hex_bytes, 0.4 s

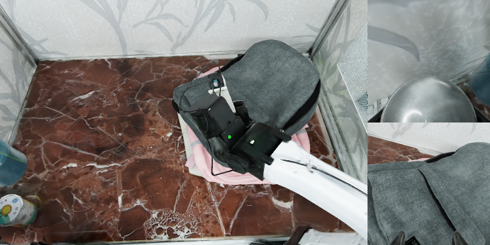R 96 548 345, 11 55 83, 96 -28 6, 49. L -556 609 68, -81 53 26, 31 1 95, 74. Camera 789, -2 87 48, 100 2 0

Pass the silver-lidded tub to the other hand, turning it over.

8C27108059AF7CA63966B7D789A63B6DB8B68A9431
